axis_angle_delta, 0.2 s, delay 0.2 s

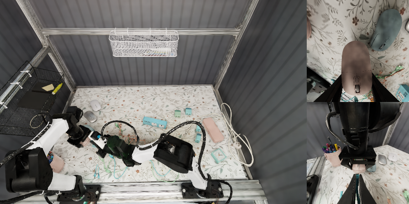R 206 243 157, 37 91 -17, 92 -38 0, 9. L 241 317 92, 4 -2 -100, 90 -42 5, 58. Camera -124 -63 885, 63 -1 -78, -2 -100 0

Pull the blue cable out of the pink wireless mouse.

right position: -0.2 -0.4 -2.8; rotation: -0.93 0.36 0.00 7.6; gripper: 0.0
left position: 0.6 2.0 -0.7; rotation: 0.94 -0.34 -0.04 7.7; gripper: 1.7
